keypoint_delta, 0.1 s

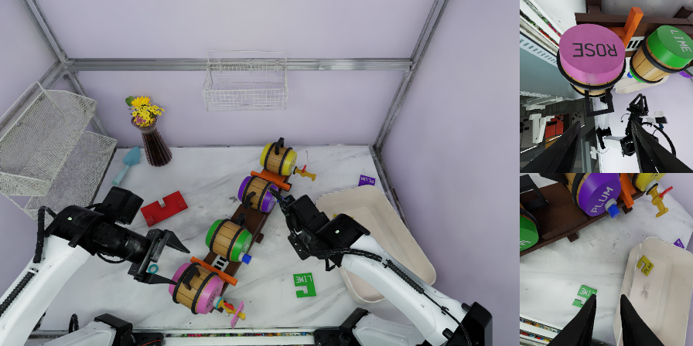R 126 701 361, 0 85 52, 84 -28 46, 29. L -190 643 254, 72 69 -9, 29 -18 94, 67. Camera 884, 0 77 64, 100 0 0

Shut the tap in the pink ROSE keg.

R483485478481503485486507496 L500500500501499504499501496
